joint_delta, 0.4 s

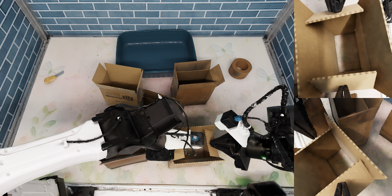R joints 8 41 40 -61 -42 -35, 145 -173 172, 26 71 -65, 84 -50 -21, 0. L joints -64 87 72 -44 9 28, 143 -50 165, 8 -52 -85, -99 6 -13, 0. Camera -2 10 715, 48 3 -88, 2 -100 -2

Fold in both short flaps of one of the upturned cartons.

R545485469569530564500 L488529519521497491500
